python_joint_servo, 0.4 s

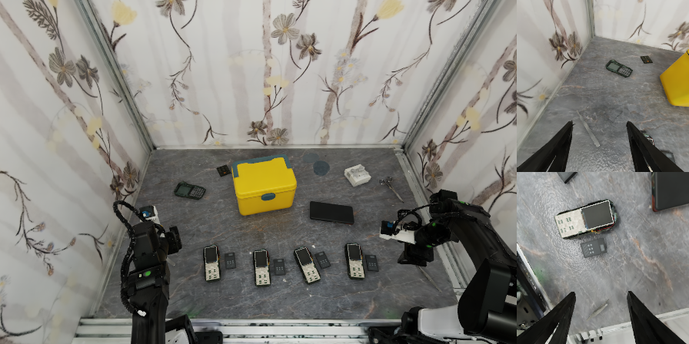R joints -20 81 55 -65 -14 -90, 224 -341 102, 6 24 -97, 94 -35 -2, 68. L joints 19 48 29 -16 3 1, 279 387 163, 78 20 -59, 25 -97 0, 70. Camera -100 94 904, 63 0 -78, -2 -100 -2
right.servo_j([-0.357, 1.422, 0.964, -1.130, -0.248, -1.568])
right.gripper.move(0.068)
left.servo_j([0.334, 0.836, 0.500, -0.288, 0.054, 0.009])
left.gripper.move(0.070)

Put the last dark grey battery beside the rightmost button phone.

right.servo_j([-0.380, 1.406, 1.001, -1.162, -0.237, -1.551])
